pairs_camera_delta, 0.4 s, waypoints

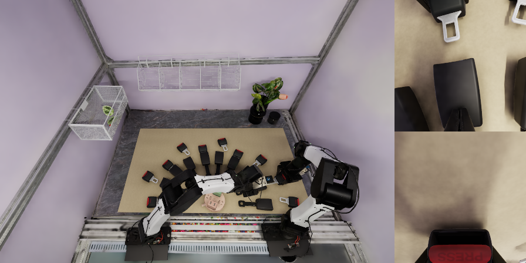R 440 246 910, -22 67 71, 25 74 -62, 50. L 285 275 877, 59 32 74, 12 87 -47, 0. Camera 912, -2 -61 -79

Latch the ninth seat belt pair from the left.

R: position x=-12 y=+0 z=-6 rotation rx=+1.5 ry=+0.6 rz=+0.9 grip=-16 | L: position x=-17 y=+20 z=+14 rotation rx=-1.0 ry=-1.9 rz=+1.5
